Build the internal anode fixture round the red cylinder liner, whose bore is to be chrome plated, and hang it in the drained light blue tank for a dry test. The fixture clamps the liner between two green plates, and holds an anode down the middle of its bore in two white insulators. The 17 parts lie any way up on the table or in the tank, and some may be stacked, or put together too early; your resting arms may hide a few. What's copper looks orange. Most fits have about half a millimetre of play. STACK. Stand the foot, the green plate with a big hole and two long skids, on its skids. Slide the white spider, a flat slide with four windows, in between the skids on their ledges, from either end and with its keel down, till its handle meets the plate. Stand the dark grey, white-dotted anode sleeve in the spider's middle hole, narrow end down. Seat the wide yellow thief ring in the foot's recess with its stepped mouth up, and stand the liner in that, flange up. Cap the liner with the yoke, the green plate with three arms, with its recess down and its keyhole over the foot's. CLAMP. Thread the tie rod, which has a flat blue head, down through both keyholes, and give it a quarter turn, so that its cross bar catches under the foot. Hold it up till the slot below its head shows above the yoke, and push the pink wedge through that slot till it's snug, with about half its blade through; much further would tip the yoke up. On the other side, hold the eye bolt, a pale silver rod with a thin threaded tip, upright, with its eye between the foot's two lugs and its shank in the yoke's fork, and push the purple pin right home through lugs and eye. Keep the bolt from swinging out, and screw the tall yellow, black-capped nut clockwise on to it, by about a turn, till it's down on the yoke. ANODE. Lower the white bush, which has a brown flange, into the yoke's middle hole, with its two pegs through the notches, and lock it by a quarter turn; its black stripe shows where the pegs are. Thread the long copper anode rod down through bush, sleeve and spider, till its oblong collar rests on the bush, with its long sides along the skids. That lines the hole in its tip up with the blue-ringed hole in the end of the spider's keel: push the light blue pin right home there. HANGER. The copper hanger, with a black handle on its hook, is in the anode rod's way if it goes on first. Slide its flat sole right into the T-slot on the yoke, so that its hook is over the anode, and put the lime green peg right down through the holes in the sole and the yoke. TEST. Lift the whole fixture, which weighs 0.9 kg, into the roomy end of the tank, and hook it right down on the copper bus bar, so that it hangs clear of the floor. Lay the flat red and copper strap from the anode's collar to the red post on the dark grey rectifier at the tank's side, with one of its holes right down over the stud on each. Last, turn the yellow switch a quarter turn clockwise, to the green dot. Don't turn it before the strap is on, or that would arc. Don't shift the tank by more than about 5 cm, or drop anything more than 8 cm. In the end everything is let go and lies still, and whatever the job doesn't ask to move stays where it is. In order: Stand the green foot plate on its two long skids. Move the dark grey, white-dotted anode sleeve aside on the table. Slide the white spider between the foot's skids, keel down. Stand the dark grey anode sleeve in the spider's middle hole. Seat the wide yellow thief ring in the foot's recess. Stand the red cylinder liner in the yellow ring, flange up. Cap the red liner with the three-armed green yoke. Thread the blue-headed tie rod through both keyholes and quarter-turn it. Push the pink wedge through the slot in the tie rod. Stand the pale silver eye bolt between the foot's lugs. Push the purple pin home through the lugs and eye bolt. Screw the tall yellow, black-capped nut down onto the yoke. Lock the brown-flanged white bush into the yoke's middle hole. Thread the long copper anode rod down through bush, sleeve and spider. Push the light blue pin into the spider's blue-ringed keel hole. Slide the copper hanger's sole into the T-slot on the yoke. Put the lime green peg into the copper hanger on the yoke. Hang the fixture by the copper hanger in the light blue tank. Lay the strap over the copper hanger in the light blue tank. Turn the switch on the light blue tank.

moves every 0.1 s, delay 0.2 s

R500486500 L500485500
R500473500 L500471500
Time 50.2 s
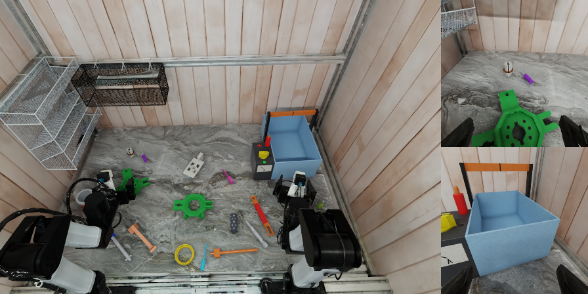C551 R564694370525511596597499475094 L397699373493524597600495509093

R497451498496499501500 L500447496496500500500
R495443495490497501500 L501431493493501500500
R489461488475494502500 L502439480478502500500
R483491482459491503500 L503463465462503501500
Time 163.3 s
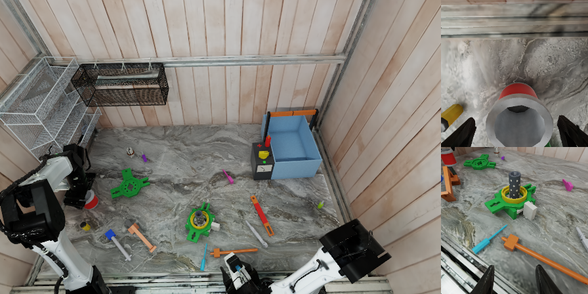C551 R501707300452543576584499554047 L360713360475597497497502600089

L498503503
L499501502
hold
hold
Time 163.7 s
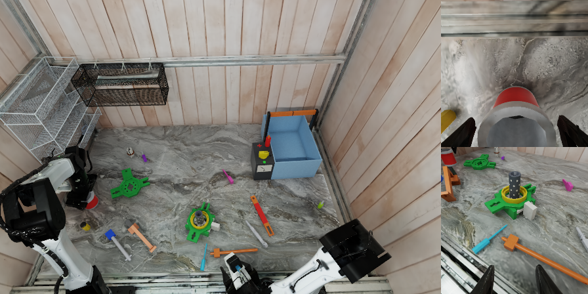C551 R501707300452543576584499554047 L360715361474597499497501600089

hold
L500500499500500500460
L500500499500500499460
L500500499500500500460
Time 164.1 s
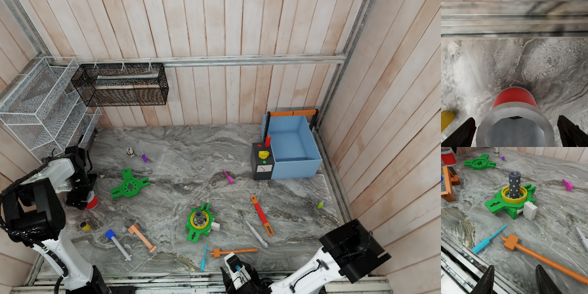C551 R501707300452543576584499554047 L360715361474597499497500600080

L500500500500500500460
L500500500500500499460
L500500500500500499460
hold
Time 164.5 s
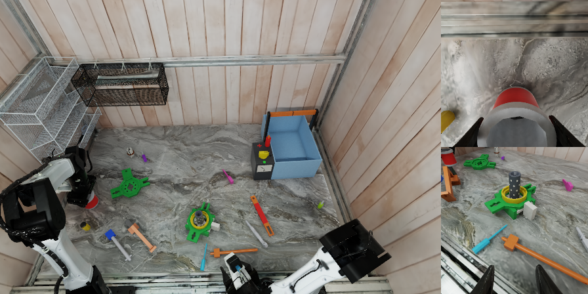C551 R501707300452543576584499554047 L360715361474597499497500600067

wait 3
L500494500
L500488500
L502483499
L504478500
L509471502
L512465503503501501490
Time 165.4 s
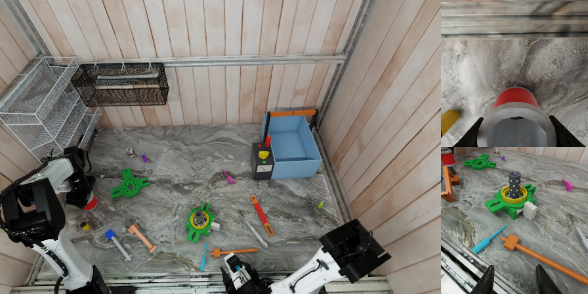C551 R501707300452543576584499554047 L360715360475597496496503600067

L522455500504501501490
L530446496505501501490
L543435491505504501490
L550430485504506501490
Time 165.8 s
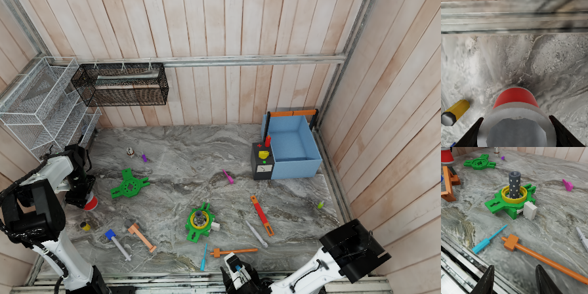C551 R501707300452543576584499554047 L363710358476597494497505600067

L560435485501520499490
L565443486497532497490
L566457493495545495490
L565468498493554494490
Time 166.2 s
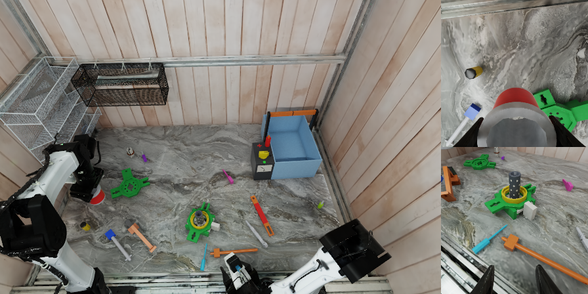C551 R501707300452543576584499554047 L379693356475597500510503599067

L563475500493560494490
L563476501494563494490
L563478500495565494490
L564480498496566494490
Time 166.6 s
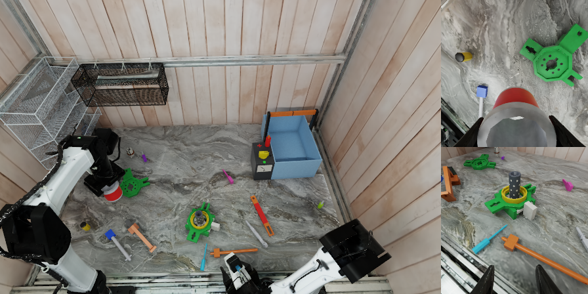C551 R501707300452543576584499554047 L399686356481598504559508580067

L564482494496567495490
L564484492496567495490
L564483488497567495490
L564482485498567494490
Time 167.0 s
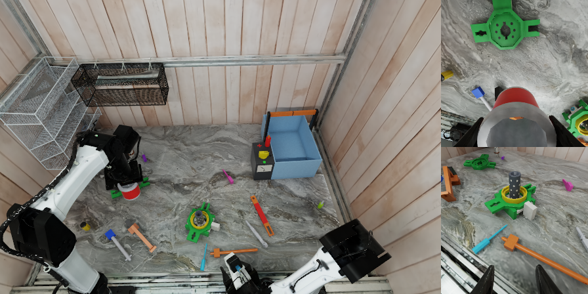C551 R501707300452543576584499554047 L418682356490599507596507528067

L563481480499567494490
L563481477500567494490
L562482473501568493490
L562483470501568493490
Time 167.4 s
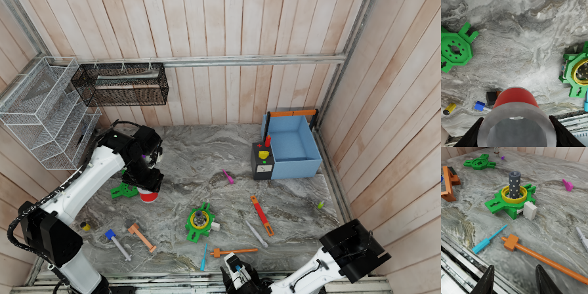C551 R501707300452543576584499554047 L437679351499600507593504463067

L566491470501564492490
L570499471502560492490
L561508480501544492490
L552513490502528492490
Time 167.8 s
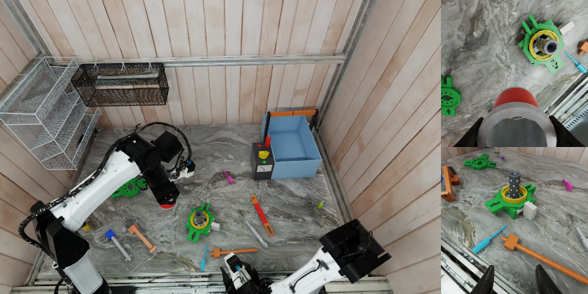C551 R501707300452543576584499554047 L455677342506600504551500414067

L541511500503515492490
L533509504503507492490
L529510502502504493490
L527511499501503494490
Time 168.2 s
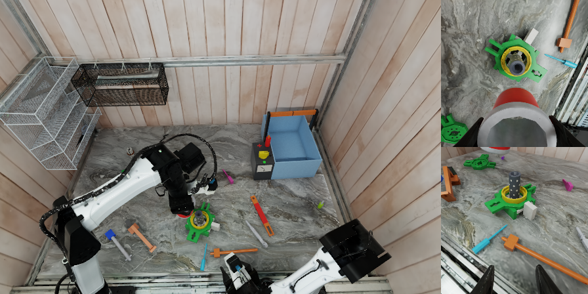C551 R501707300452543576584499554047 L467683339508600500524498403067

L524512497501503494490
L521512497501502494490
L516506498501501494490
L515499499501500494490
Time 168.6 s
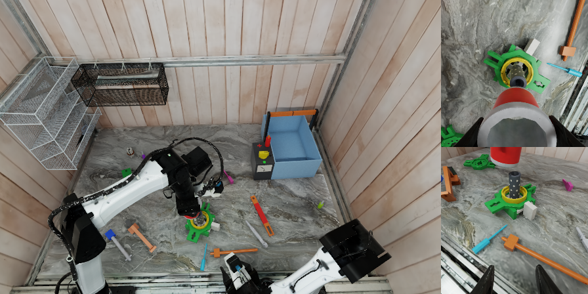C551 R501707300452543576584499554047 L472689339509600501521499402067

L514495499501500494490
L513494498501501495490
L512495497501501495490
L512495497500501495490
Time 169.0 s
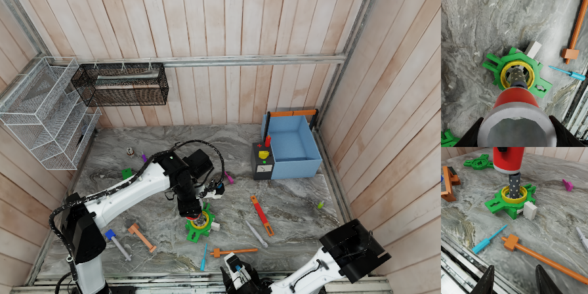C551 R501707300452543576584499554047 L472691340509600501521499402067

L511495498500501495490
L508495498500500496490
L505495500
L503496500
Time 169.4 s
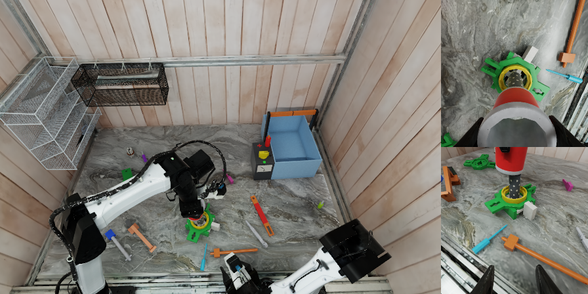C551 R501707300452543576584499554047 L474691339512599501520499402067

L501496501
L501496501
L500496501
L500496501
